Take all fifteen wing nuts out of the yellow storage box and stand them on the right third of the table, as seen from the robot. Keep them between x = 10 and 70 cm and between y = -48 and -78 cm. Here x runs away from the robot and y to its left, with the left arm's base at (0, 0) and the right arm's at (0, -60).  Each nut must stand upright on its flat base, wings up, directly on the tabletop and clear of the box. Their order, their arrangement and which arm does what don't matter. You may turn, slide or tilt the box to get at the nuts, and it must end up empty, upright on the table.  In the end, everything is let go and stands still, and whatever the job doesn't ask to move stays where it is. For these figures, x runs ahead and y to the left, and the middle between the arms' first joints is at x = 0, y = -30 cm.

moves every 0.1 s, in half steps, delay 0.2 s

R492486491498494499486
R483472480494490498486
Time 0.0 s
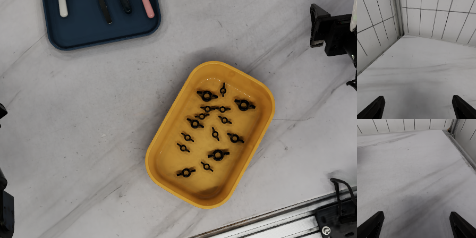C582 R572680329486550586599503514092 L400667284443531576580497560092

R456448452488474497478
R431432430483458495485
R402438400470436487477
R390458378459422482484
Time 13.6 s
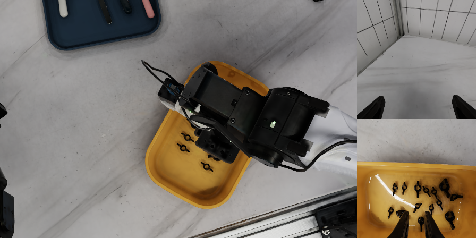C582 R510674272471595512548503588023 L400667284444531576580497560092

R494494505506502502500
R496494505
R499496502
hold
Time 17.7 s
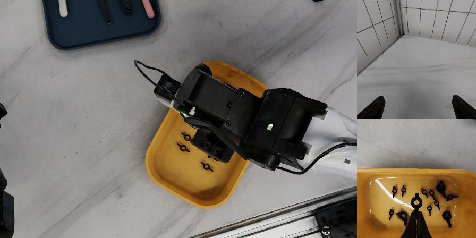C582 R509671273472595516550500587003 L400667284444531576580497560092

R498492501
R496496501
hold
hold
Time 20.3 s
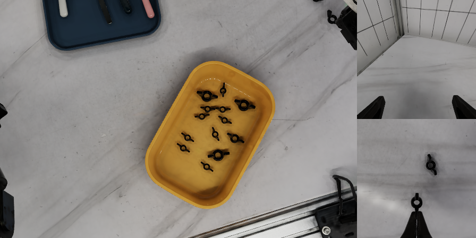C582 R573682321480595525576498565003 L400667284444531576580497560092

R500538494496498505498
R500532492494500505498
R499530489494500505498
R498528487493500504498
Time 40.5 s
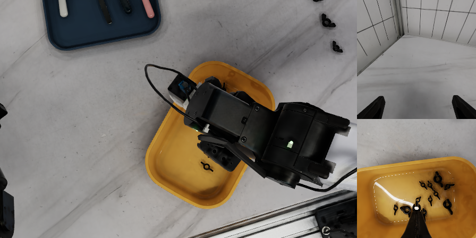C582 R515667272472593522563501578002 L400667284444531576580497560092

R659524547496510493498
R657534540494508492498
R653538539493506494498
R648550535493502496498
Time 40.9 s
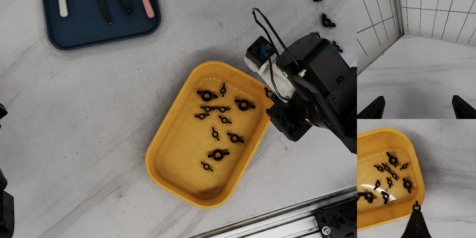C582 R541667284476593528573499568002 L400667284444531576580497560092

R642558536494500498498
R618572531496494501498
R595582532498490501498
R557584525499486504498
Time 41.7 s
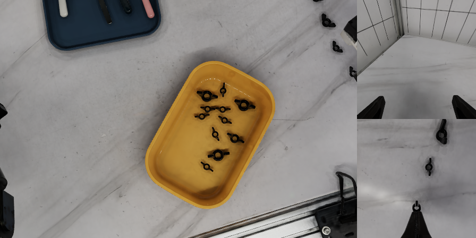C582 R580684295482595525581499559002 L400667284444531576580497560092

R496528501
R495524494
R497522491
R495522488496500505498
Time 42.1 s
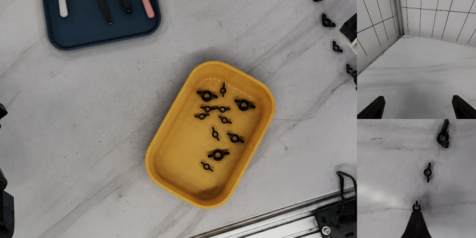C582 R580687298481594528578497562002 L400667284444531576580497560092

R495520488496502505498
R496520486494502507498
R497516489494502505498
R497508495
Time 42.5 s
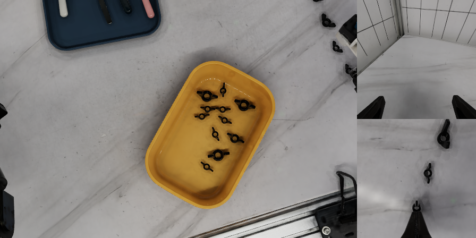C582 R580688297481594528578497562002 L400667284444531576580497560092

R497504497
hold
hold
hold
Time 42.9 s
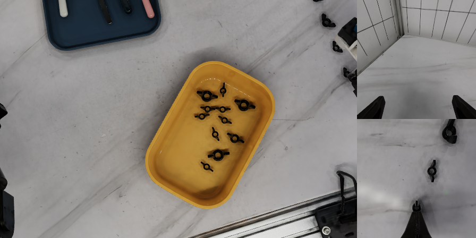C582 R580689296479594527578499562002 L400667284444531576580497560092

R501500498500500500518
R501498498500500500518
R497480497500500500514
R494462498
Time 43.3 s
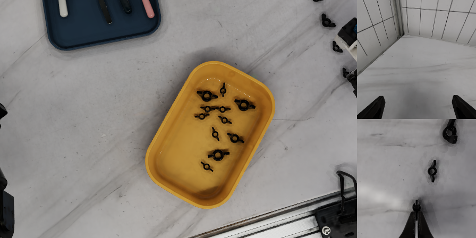C582 R580689296479594527578499562012 L400667284444531576580497560092

R472430490498498499500
R448400485499494498500
R408400467493486494500
R387418446485482487500
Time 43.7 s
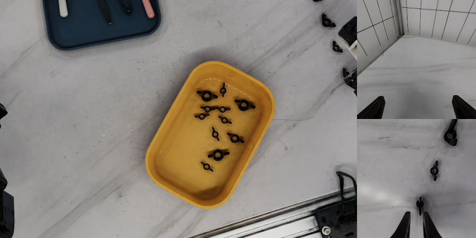C582 R577684296478594526578500563019 L400667284444531576580497560092

R375450430478480483500
R377468428477482479500
R377488435478484475500
R376496440483484472500
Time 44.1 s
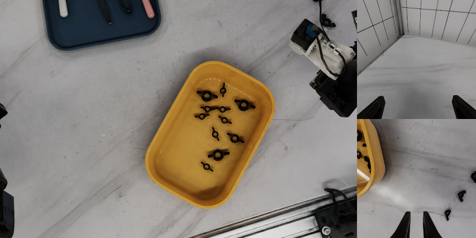C582 R555671289476595519564501577019 L400667284444531576580497560092

R385502451488490476500
R395504461494492479500
R424504475498500485500
R444504486501502488500
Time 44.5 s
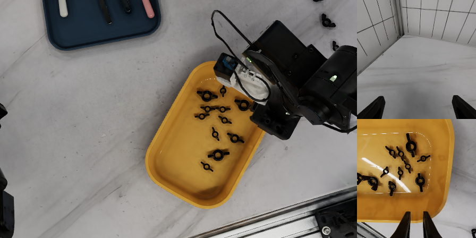C582 R531672278485599505550504586019 L400667284444531576580497560092

R476498497504506493500
R492492506506506493500
R502488509506504495500
R502488509506502495500
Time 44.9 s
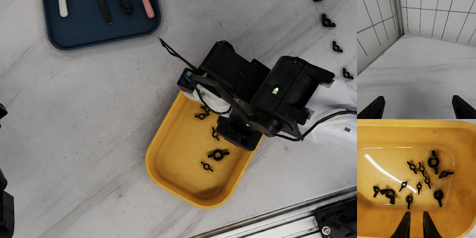C582 R522674274489599502549504587019 L400667284444531576580497560092

R502490507506500495500
R502492507506500495500
R502492507
R503496503
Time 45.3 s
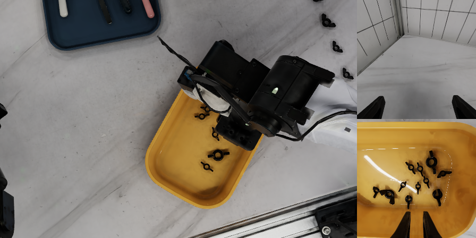C582 R522674275490599503551502586019 L400667284444531576580497560092

hold
hold
hold
hold
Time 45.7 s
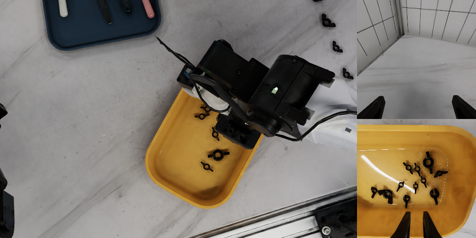C582 R522673276491599505551500586019 L400667284444531576580497560092

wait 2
R498522499
R500542500
R500568500
R500584500
R495570503
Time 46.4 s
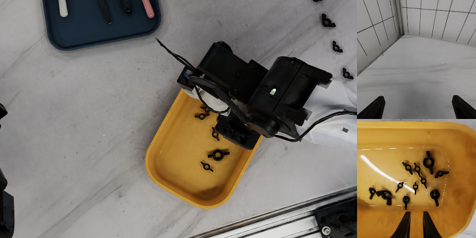C582 R523676275492600505550500586019 L400667284444531576580497560092

R489552507503500505500
R487530509504500507500
R488520507504500507500
R495514503
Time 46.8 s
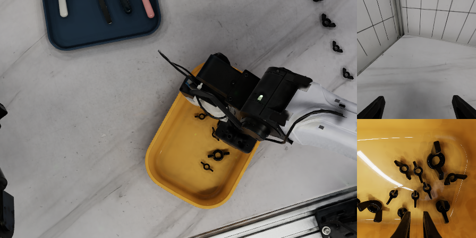C582 R524686275494600504550500586019 L400667284444531576580497560092

R498512501
R501510498
R502510499
R505510497
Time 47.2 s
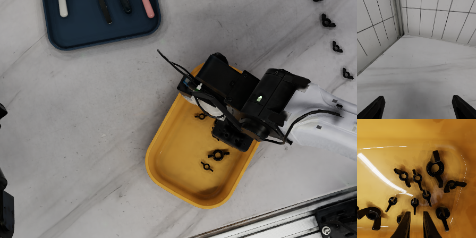C582 R522687276491599505550500586019 L400667284444531576580497560092

R503508497
R501506498
hold
hold
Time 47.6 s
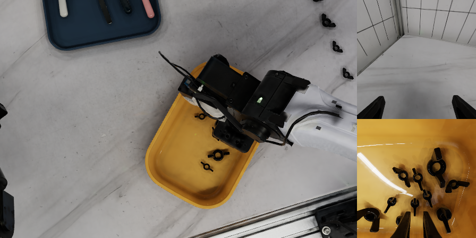C582 R523688275491599505550500586019 L400667284444531576580497560092

R500500500498500499481
R502498501498500499481
R502498501500500500493
R502496501
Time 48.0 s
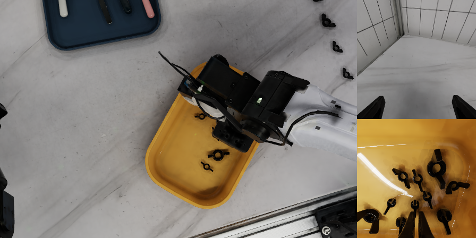C582 R522688275491599505550500586004 L400667284444531576580497560092

R502478501
R502462501
R502424501
R499388502
R499382502
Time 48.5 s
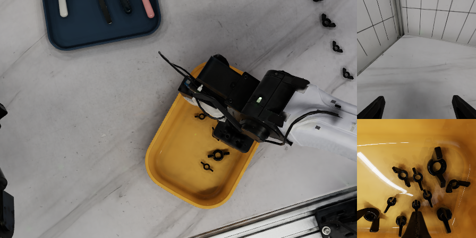C582 R523687275492600504550500586002 L400667284444531576580497560092

R505396497
R515440490
R518468489495500494499
R515480492
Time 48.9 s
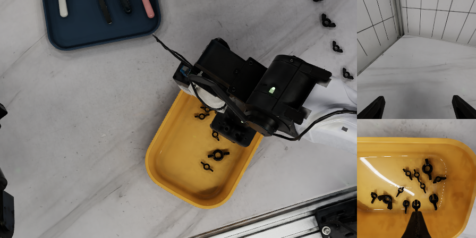C582 R520673277489599507550500586002 L400667284444531576580497560092

R507478496
R500478500
R497478503
R497480503
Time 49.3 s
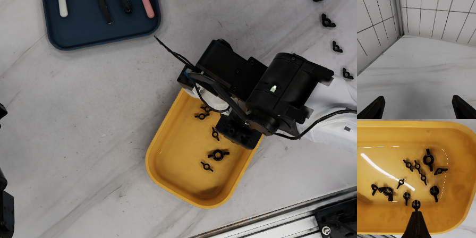C582 R523672275493600504551500586002 L400667284444531576580497560092

R499484502
R500490500
R500496500
hold
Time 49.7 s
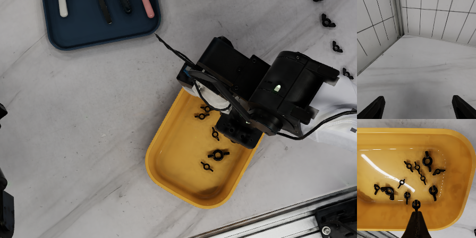C582 R522670275491600505551500586002 L400667284444531576580497560092

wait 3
R516500503500502500499
R532498503
R573496507500510500499
R608500509501516498499
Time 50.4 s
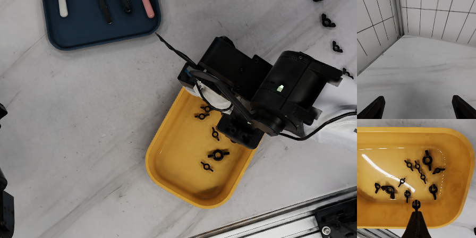C582 R523669276491599505551500586002 L400667284444531576580497560092

R641506510499524496499
R655510510497526495499
R662520508495530494499
R661528506495528494499
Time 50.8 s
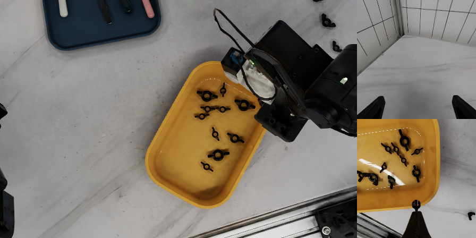C582 R540667279490599508561500579002 L400667284444531576580497560092

R653546504493526494499
R649558504493522496499
R622576503495514496499
R596584507498506499499
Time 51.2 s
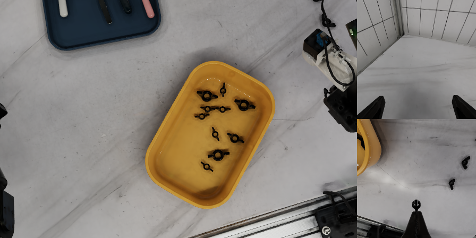C582 R570671281494599509580499560002 L400667284444531576580497560092

R553580511502494501499
R529572515504490501499
R510558515504490501499
R503546511504492501499
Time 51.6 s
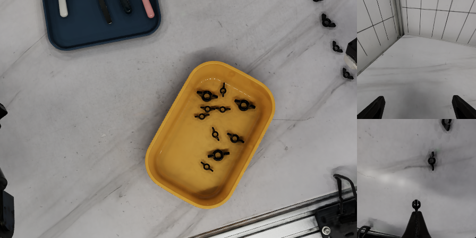C582 R583681281496600507584500555002 L400667284444531576580497560092

R502532509
R501528502
R501522498
R500520494
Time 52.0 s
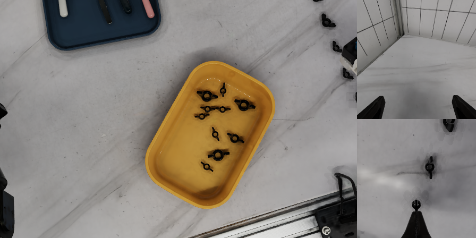C582 R584686283495599510582498558002 L400667284444531576580497560092

R498518491495500503499
R499518489493500502499
R499518489493500502499
R499516489493500502499
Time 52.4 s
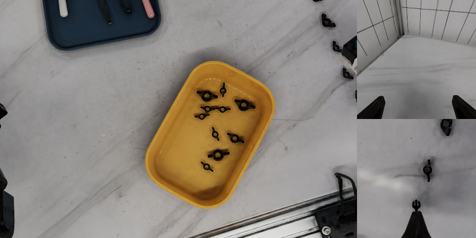C582 R584686284495599511581497558002 L400667284444531576580497560092

R500510494
hold
hold
hold
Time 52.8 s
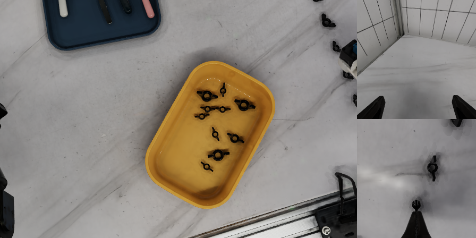C582 R584688283494599508581500558002 L400667284444531576580497560092

R500498500500500500519
R500498500500500500519
R496482499500500500514
R494466498
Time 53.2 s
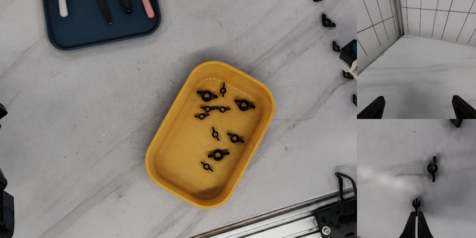C582 R584688283494599509581500558012 L400667284444531576580497560092

R470436495
R447412495504498501500
R408408485504498501508
R385420472501502502508
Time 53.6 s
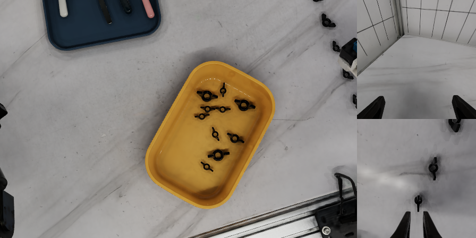C582 R582684283494599509580500560019 L400667284444531576580497560092

R370442462499504504505
R367456465499510502500
R366468473503514503500
R361478482505514504500
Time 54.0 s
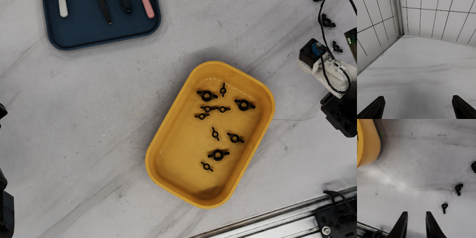C582 R561673279489599510573501569027 L400667284444531576580497560092

R360488488507516504500
R351490496513514506500
R358492502514514508500
R365494506514514510500
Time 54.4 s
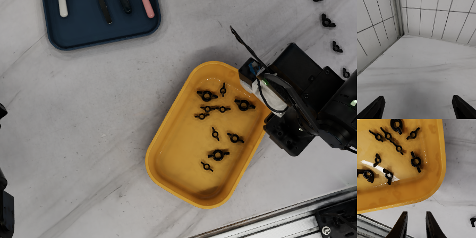C582 R538672272489599507569502572027 L400667284444531576580497560092

R397494511514514510500
R419494512512514508500
R452490513511512505500
R471486514511510505500
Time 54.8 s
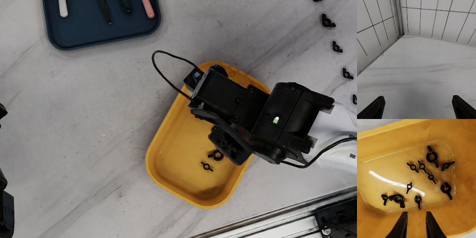C582 R520674270488599509570502572027 L400667284444531576580497560092

R483484516509508505500
R485484514509506505500
R486484513509506505500
R488484513510504503500
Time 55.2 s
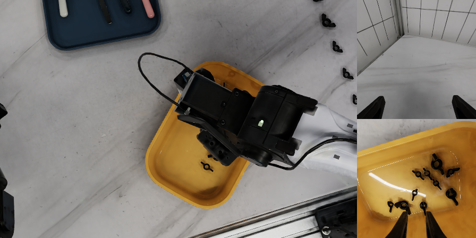C582 R516675270487599510572502570027 L400667284444531576580497560092

R488486511508504502500
R491490508506502502500
R497498503
hold
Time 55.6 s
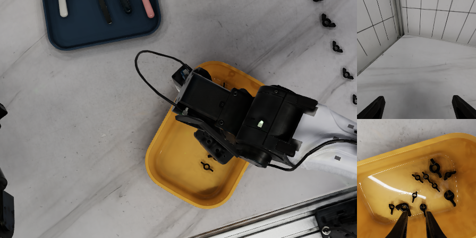C582 R515673272486598514573501569027 L400667284444531576580497560092

hold
hold
hold
hold
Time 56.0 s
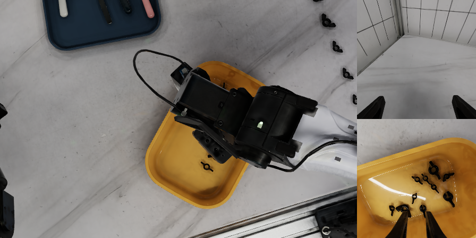C582 R514673272486598515573500568027 L400667284444531576580497560092

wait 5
R501516498
R499532496
R499556496
R497572497498498499500
R496566501
R491552503
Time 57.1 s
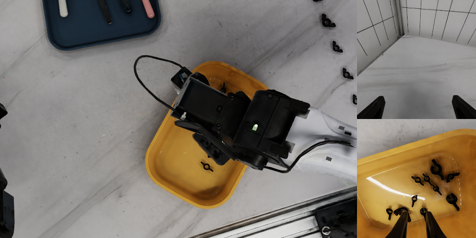C582 R515678271488598514573499569027 L400667284444531576580497560092

R488532507502498507500
R488520507502498507500
R491514503
R495510503
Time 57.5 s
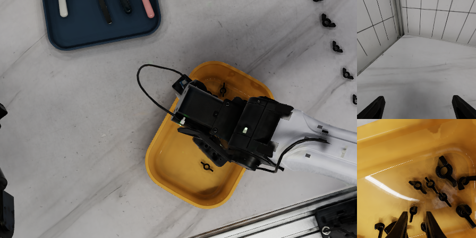C582 R515687271488598514573499569027 L400667284444531576580497560092

R498508499
R501506498
R502506499
R502504499
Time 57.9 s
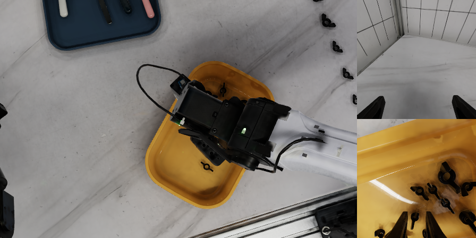C582 R514688272486598515573500569027 L400667284444531576580497560092

R505506497
R505504497
R502502499
hold
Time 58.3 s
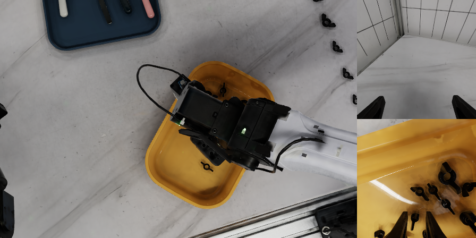C582 R514688272486598515573500569027 L400667284444531576580497560092

hold
R500498500500500500473
R500498500500500500473
R500498500500500500489
